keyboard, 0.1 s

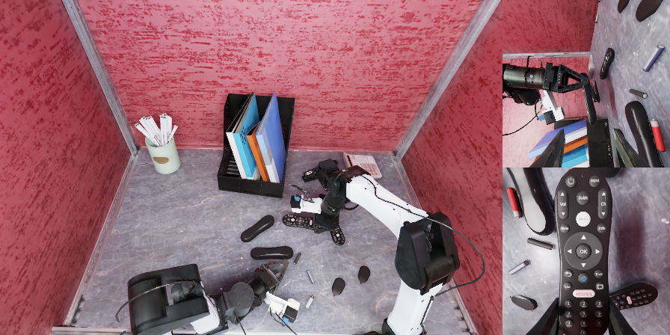R 229 803 444, -16 99 -1, 25 4 97, 45. L 101 792 296, 74 13 66, -10 99 -8, 50. Camera 910, 1 76 65, 100 -1 0

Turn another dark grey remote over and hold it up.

R> f1 s4 q6 j1 x45 L> x1
